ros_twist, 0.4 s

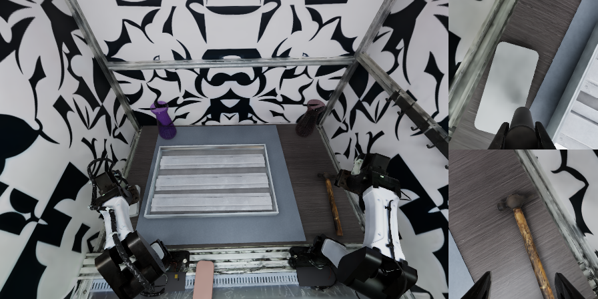R 235 -435 185, 44 -25 -87, -49 -87 0, 59. L 235 463 103, 42 21 -89, 44 -90 -1, 23. Camera -101 72 880, 60 -2 -80, -3 -100 0

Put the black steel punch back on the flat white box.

right_twist: {linear: {x: 0.000, y: 0.000, z: 0.000}, angular: {x: 0.00, y: 0.00, z: 0.00}}
right_gripper: {position: 0.060}
left_twist: {linear: {x: 0.003, y: 0.030, z: -0.047}, angular: {x: 0.01, y: -0.02, z: 0.30}}
left_gripper: {position: 0.010}
